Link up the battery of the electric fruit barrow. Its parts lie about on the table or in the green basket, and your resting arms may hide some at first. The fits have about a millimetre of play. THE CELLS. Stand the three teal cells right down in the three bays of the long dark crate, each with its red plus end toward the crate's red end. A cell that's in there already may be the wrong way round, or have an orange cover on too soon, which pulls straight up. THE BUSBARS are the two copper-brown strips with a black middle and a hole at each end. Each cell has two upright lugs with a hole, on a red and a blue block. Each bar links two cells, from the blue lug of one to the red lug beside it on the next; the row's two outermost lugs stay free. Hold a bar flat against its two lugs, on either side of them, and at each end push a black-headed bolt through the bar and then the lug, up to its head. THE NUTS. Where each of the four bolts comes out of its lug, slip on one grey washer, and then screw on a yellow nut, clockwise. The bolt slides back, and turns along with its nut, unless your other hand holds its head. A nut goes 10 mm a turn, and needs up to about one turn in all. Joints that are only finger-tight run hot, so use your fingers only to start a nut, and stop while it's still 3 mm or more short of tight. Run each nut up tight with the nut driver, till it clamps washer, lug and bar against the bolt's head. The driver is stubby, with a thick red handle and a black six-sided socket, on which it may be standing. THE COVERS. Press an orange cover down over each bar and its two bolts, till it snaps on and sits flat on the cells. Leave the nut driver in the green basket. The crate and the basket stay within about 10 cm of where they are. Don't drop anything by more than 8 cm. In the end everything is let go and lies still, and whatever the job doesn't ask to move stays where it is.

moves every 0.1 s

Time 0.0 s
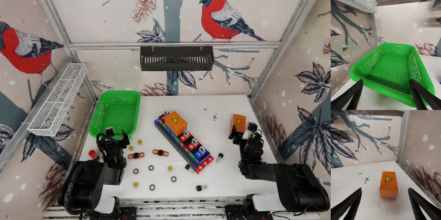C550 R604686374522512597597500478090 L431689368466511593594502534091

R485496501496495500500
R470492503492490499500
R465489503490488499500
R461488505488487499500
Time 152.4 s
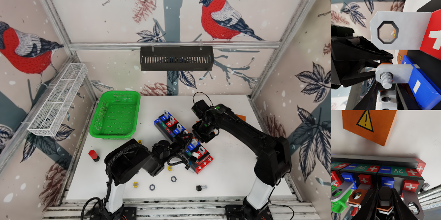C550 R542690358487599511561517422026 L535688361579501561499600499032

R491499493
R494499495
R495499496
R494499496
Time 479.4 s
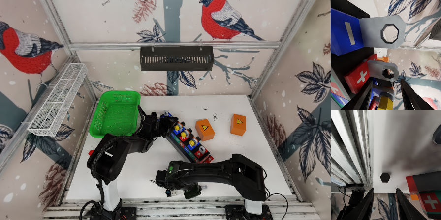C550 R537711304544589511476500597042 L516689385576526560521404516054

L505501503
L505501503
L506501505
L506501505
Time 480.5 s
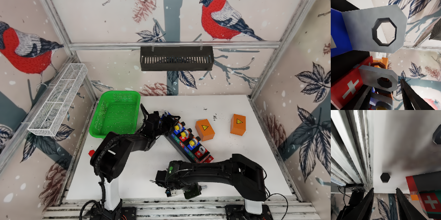C550 R537711304544589511476500597042 L519688387576526560521403515054

L499502499
L499502499
L499502499
L499502499
L499502499
L499502499
L499502499
L499502499
L499502499
L499502499
L499502499
L500502499
L500502499
L500502499
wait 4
L497501499502500497500
L495500499505500494500
L495499498507500490493
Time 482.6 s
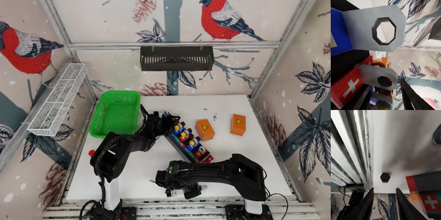C550 R537711304544589511476500597042 L518688386576524561519403514053

L496499498509500488493
L497498499510501487491
L498497500510501487495
L498497499509501488493
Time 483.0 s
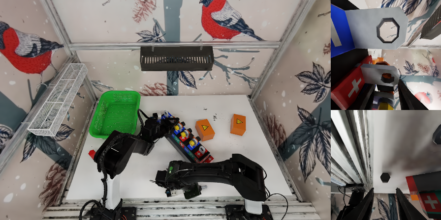C550 R537711304544589511476500597042 L518688386578512562510401506042

L497497499508500489500
L497498499506500492494
L498498499504501494500
L499498499503501496500
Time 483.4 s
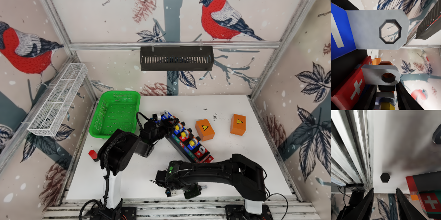C550 R537711304544589511476500597042 L518688385578506562505400503035

L499498499503501497500
L499497499503501497500
L499498499502501497500
L499498499502500498494
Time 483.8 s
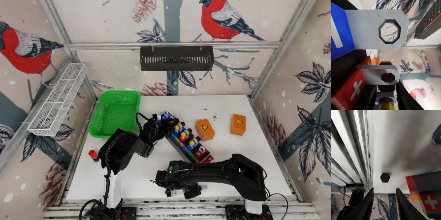C550 R537711304544589511476500597042 L517688385578503562503400502034

L499498499501500499494
L499497500
L499498500
L499498500
L499498499501500500507
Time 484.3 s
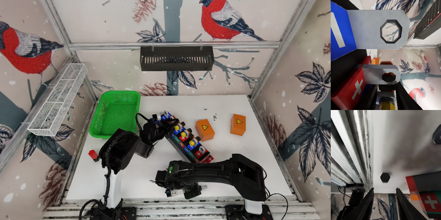C550 R537711304544589511476500597042 L517688385578502562502400501033

L498498499
L497498498
L497498498
L498498498
